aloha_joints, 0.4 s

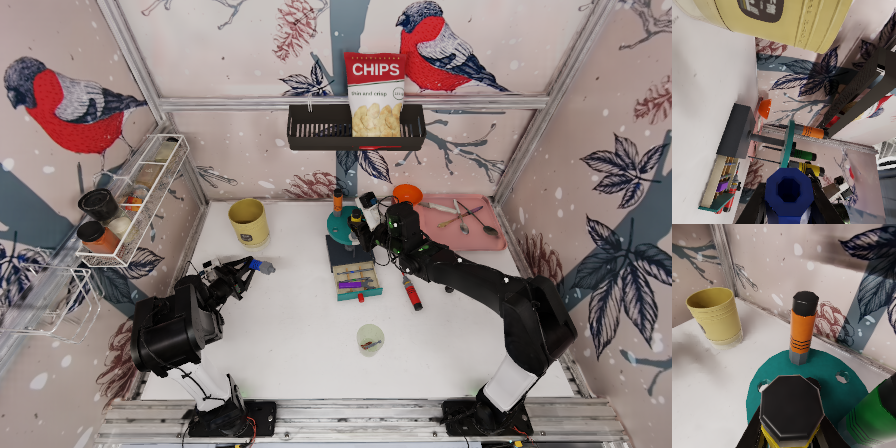R joints 34 98 70 9 -8 -3, 433 2 232, 71 62 -34, 66 -75 1, 26. L joints 23 97 21 72 60 -97, 359 300 139, 80 -59 -6, 17 12 98, 26. Camera -131 57 885, 65 0 -76, 0 -100 0
[0.404, 1.694, 0.358, 1.249, 1.045, -1.688, 0.31, 0.589, 1.712, 1.218, 0.154, -0.140, -0.051, 0.31]

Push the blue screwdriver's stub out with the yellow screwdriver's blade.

[0.404, 1.694, 0.358, 1.249, 1.045, -1.688, 0.00, 0.591, 1.728, 1.194, 0.191, -0.133, -0.048, 0.00]
